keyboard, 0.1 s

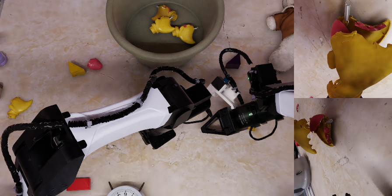R 126 801 248, -81 58 -12, 52 79 32, 11. L -38 777 240, -31 94 13, 53 29 -80, 22. Camera 850, -4 92 39, 100 4 0

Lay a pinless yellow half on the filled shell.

R> x1 L> f1 x6
